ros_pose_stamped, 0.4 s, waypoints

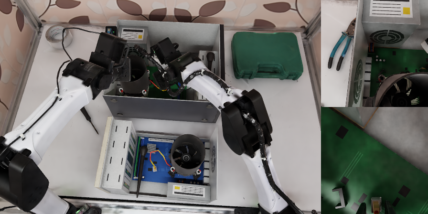R 479 8 33, 37 22 -90, 50 -87 -1, 20. L 435 150 189, 63 -2 -78, -3 -100 0, 9. Camera -3 1 857, 41 2 -91, 0 -100 -2
right_pose: {position: {x: 0.4786, y: 0.0076, z: 0.0332}, orientation: {x: -0.943, y: -0.252, z: -0.210, w: 0.060}}
right_gripper: {position: 0.0195}
left_pose: {position: {x: 0.4346, y: 0.1501, z: 0.1895}, orientation: {x: 0.943, y: -0.016, z: 0.334, w: 0.003}}
left_gripper: {position: 0.0089}

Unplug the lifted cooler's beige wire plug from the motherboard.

right_pose: {position: {x: 0.4785, y: 0.0076, z: 0.0332}, orientation: {x: -0.943, y: -0.252, z: -0.210, w: 0.060}}
right_gripper: {position: 0.0000}
left_pose: {position: {x: 0.4346, y: 0.1501, z: 0.1894}, orientation: {x: 0.943, y: -0.016, z: 0.334, w: 0.003}}
left_gripper: {position: 0.0000}
